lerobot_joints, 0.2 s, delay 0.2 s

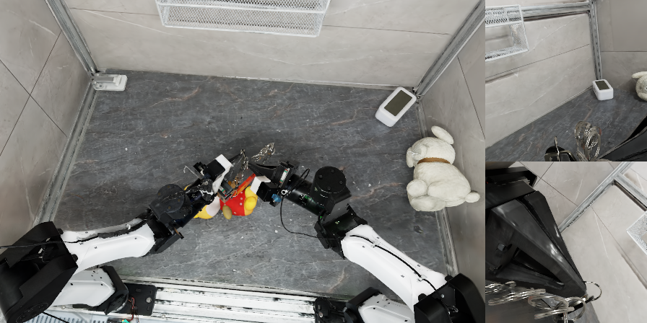R joints 34 74 34 35 -29 -45, 287 -21 251, 47 88 -7, 67 -30 67, 1. L joints -46 79 28 59 -5 13, 298 19 258, 75 -65 11, -62 -76 -20, 2. Camera -47 -12 924, 46 2 -89, 8 -100 1
{"right_j1.pos": 33.8, "right_j2.pos": 73.9, "right_j3.pos": 33.9, "right_j4.pos": 35.2, "right_j5.pos": -28.6, "right_j6.pos": -44.9, "right_grip.pos": 1, "left_j1.pos": -46.0, "left_j2.pos": 79.4, "left_j3.pos": 27.7, "left_j4.pos": 58.9, "left_j5.pos": -5.3, "left_j6.pos": 13.3, "left_grip.pos": 2}

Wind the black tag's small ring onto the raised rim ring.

{"right_j1.pos": 33.9, "right_j2.pos": 73.1, "right_j3.pos": 34.5, "right_j4.pos": 37.4, "right_j5.pos": -28.3, "right_j6.pos": -45.2, "right_grip.pos": 0, "left_j1.pos": -46.0, "left_j2.pos": 79.5, "left_j3.pos": 27.6, "left_j4.pos": 58.8, "left_j5.pos": -5.7, "left_j6.pos": 13.4, "left_grip.pos": 0}
